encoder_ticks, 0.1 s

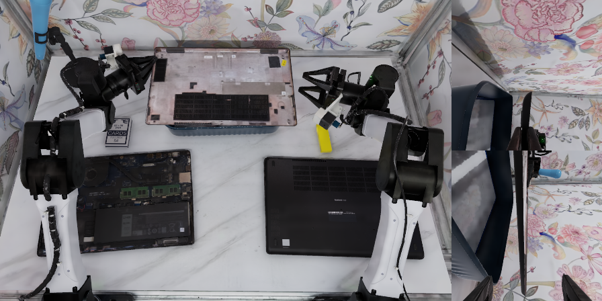R joints -7 143 91 49 -81 -91, 546 -210 134, 28 96 0, 1 0 100, 59. L joints 2 145 94 49 50 -90, 624 201 127, 67 -74 -2, 3 -1 100, 6. Camera 1 -5 862, 43 0 -90, 1 -100 0
1964,3672,3089,2609,1127,1011,59,2067,3693,3119,2600,2616,1020,6

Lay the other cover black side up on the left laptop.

1978,3673,3075,2624,1135,1014,59,2057,3692,3117,2601,2603,1021,0
